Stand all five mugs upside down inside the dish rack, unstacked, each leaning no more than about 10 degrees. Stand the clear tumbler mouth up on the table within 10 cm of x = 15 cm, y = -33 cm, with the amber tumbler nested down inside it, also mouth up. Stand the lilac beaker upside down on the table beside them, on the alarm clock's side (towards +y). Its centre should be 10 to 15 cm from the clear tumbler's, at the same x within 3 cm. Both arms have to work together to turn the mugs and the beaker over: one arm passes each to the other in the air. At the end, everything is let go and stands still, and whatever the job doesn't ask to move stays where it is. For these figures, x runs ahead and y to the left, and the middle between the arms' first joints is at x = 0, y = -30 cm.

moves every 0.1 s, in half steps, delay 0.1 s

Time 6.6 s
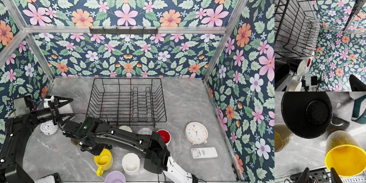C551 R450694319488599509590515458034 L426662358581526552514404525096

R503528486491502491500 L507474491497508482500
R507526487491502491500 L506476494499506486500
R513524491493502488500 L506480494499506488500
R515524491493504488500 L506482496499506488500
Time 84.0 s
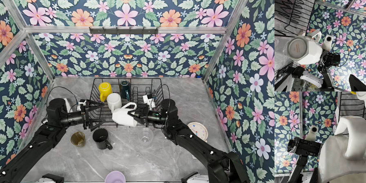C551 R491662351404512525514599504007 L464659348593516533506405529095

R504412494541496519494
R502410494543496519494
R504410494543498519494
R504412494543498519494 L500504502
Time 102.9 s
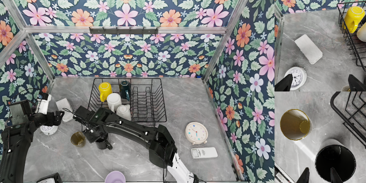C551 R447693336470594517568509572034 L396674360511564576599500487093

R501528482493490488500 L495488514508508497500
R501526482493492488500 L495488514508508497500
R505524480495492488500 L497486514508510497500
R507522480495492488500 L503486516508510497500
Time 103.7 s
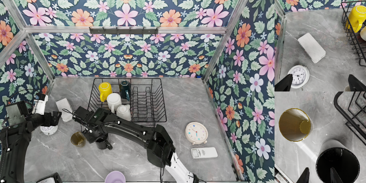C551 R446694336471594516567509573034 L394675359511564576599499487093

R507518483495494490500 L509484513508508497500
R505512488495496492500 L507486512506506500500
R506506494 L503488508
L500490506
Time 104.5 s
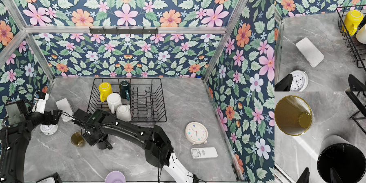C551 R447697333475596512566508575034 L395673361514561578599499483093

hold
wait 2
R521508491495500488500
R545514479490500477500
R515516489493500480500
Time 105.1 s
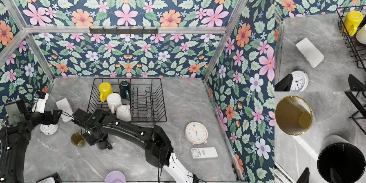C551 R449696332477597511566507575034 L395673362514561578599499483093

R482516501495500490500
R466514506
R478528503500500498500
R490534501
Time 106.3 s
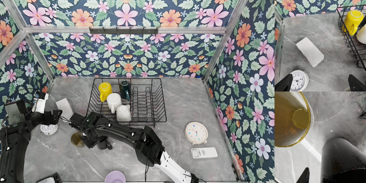C551 R445707333483598508566505575034 L395673361514561578599499484093

R508506497
R506500500
R506500500500502500465
R506500500500502500465
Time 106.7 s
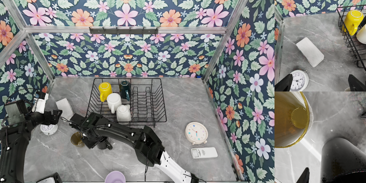C551 R445708333483598508566505575012 L395673361514561578599499484093

R506500498500502500488
R506498498500502500492
R506498500500502500492
R506500500500502498492
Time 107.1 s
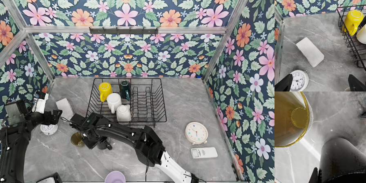C551 R446708333483598508565505575008 L395673361514561578599499484093

R504500500
R504500500
R504498500
R504500500
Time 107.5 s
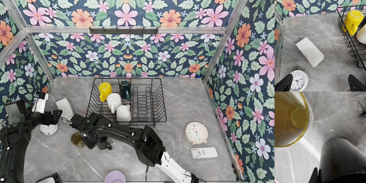C551 R446708333483598508566505575008 L395673361514561578599499484093

R504500500
hold
R514490495498498494492
R523482488495498490492
R509454491498496498492
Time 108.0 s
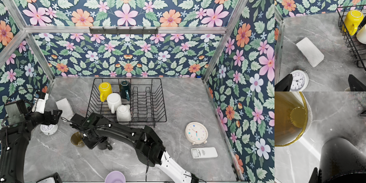C551 R448708332486599507566504575008 L395673361514561578599499484093

R486428499501494512492
R468424506503492522492
R462418509504488530492
R464414508504486536492
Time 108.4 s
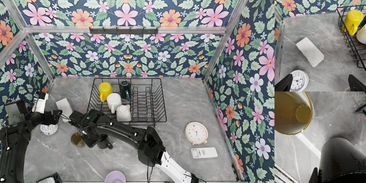C551 R447700331482598506565507575008 L395673361514561578599499484093

R467406510505484538492
R467378514509484549492
R469356518514482557492
R473358518516482555492
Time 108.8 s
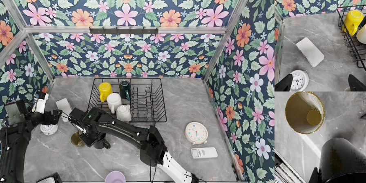C551 R445694330472596503560515578008 L395673361514561578599499484093

R469352522520480561492
R467356522524478564492
R469384518522480555492
R478380524526478558492 L512502497497500490500
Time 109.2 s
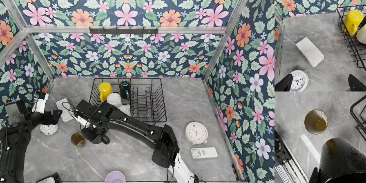C551 R447681331456590504553522582008 L395673361514561578599499484093

R484374527530476564492 L524502492495500478500
R502370528537472568492 L541498489490502465500
R508356530543472571492 L559494486489504455500
R504346530549470575492 L575486485486506447500
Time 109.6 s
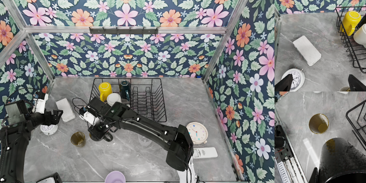C551 R453676333443582505543524587008 L398673360519562576598488485093

R500342528553468577492 L583484484486508443500
R498346526557466574492 L585480482484508441500
R500348524561466574492 L583478482482508439500
R504346524565466572492 L583476482480510439500
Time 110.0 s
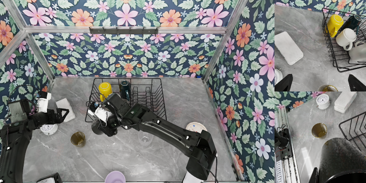C551 R459668335427568509530520593008 L409671359536560571592463484093

R505340522567466570492 L583476482480510441500
R493352517558472560492 L563484486483510455500
R493348515562474560492 L563488486481510455500
R501350514568474560492 L565486486479510453500
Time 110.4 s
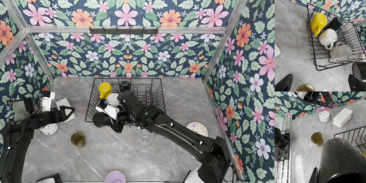C551 R463660338416554511520509598008 L418668357551555566581443485093

R509356511574472561492 L577482485474514448500
R515354515578474563492 L579482487472514446500
R519370513584474562492 L579480487470516446500
R523388508588474562492 L577476489472516446500
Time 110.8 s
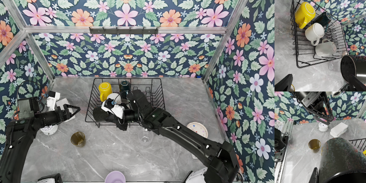C551 R468656340409539513512494599008 L429666355566549557565425489093

R530410502592474558492 L577474489472516446500
R534420502596474556492 L577476489470516446500
R536420502600476553492 L577480489468518448500
R536418500604476553492 L577486487464520448500
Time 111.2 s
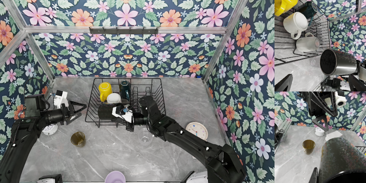C551 R474664343404526513506476597008 L441661353580537547545411494093

R538416495606476551492 L575486487463520450500
R540418493608476549492 L575484487463522452500
R540434495607478543492 L573482485463522454500
R538452495601482537492 L569484485465522458500
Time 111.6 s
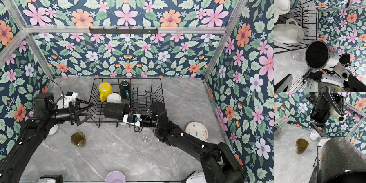C551 R481667344401509511505450587008 L453658351590525535524403506093

R530452492586486530492 L549490489472518468500
R523450490576488527492 L539496489476516476500
R522448493568490523492 L531500490479514481500
R522456497561492520492 L533508486479514483500
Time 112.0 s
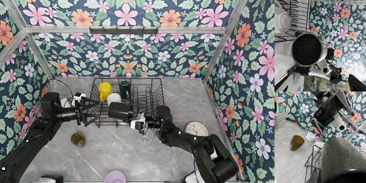C551 R485670345400501507504435576008 L460655350595516526512402516093

R522464499553496516492 L527512486481512487500
R516466499547498515492 L521516489483510491500
R514466499543498515492 L515518491487508493500
R512468501539500513492 L513522491488508495500
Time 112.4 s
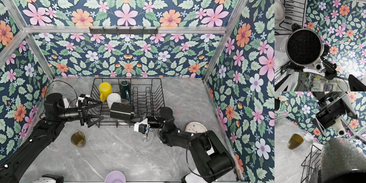C551 R487672345400499505504429571008 L463655349597512522507403521093

R512470503535500512492 L513526489488508497500
R512472503535502512492 L513526489488510497500
R510470503533500512492 L513526489488508497500
R510468503533500510492 L509526491490508499500
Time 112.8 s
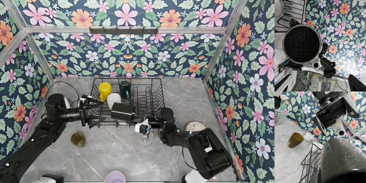C551 R488674346400499505504429570008 L465656348597511520506403524093

R508464501533500510492 L508522493490506499500
R508460499533500512492 L504520494492506499500
R506460500533500512492 L504520494494506498500
R506460500533502512492 L504520494494506500500
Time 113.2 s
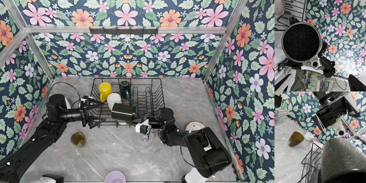C551 R488674346400499504504428569008 L465656348598511519506403526093

R506460500531502512492 L504518496494504500500
R506462500529502510492 L504510496
R504468500525500508492 L502506496
R502474498519500507492 L500504498
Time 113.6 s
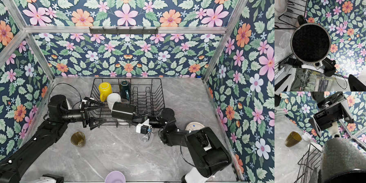C551 R488672347400497505506423564008 L465658347598511517506404528093

R500478498514500505492
R500482498510500505492
R500488500506500504492
R500492500
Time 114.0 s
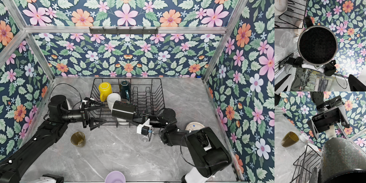C551 R489670346400494504507419559008 L465658347598511517506404528093

hold
hold
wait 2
L515496509504492500500
L529490516506486500500
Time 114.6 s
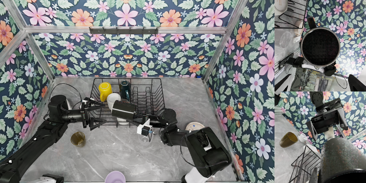C551 R489669346400493504508419558008 L466659347598511517506404528093

L553490508508492499500
L561490506508496499500
L545494507506498498500
L532496526506494498500
